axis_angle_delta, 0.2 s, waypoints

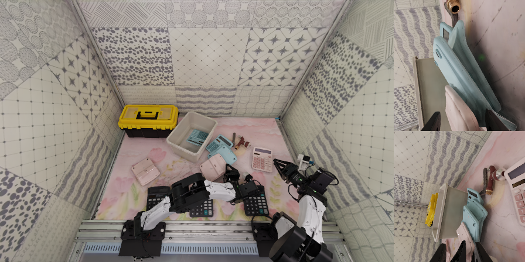R 257 -327 192, 85 47 -23, -3 -39 -92, 30. L 286 -110 64, 94 14 -30, -31 8 -95, 48. Camera -116 55 883, 64 1 -77, 1 -100 0

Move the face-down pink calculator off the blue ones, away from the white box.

right position: 0.0 0.0 0.0; gripper: 3.1
left position: 0.1 0.0 0.2; rotation: -0.92 0.36 0.17 0.9
